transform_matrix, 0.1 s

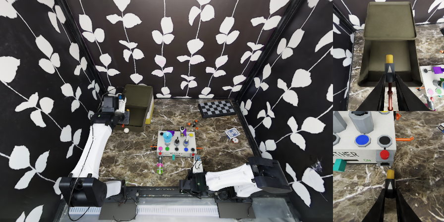R 128 -112 55, 70 -7 -71, -5 -100 5, 22. L 350 295 264, 65 -5 -76, -9 -100 -1, 21. Camera -118 68 886, 63 -1 -77, 0 -100 1
right matrix: 0.711 -0.054 0.701 0.128 -0.002 -0.997 -0.075 -0.112 0.703 0.052 -0.709 0.055; gripper: 0.022
left matrix: 0.757 -0.088 0.647 0.350 -0.071 -0.996 -0.053 0.295 0.650 -0.006 -0.760 0.264; gripper: 0.021

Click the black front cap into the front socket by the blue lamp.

right matrix: 0.684 -0.038 0.728 0.133 -0.026 -0.999 -0.027 -0.102 0.729 -0.001 -0.685 0.069; gripper: 0.011
left matrix: 0.772 -0.103 0.627 0.303 -0.082 -0.995 -0.063 0.299 0.630 -0.003 -0.777 0.259; gripper: 0.006
